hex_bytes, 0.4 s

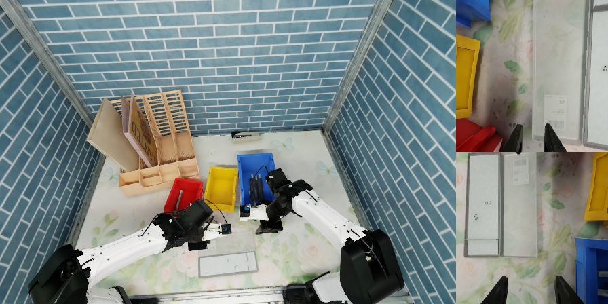R 88 788 290, -49 87 -9, -8 6 100, 44. L -86 814 267, 33 91 25, 9 23 -97, 20. Camera 888, -2 79 62, 100 2 0

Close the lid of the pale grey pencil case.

7FE8407F38268078167C183F7BC86E75E8007B9C7F
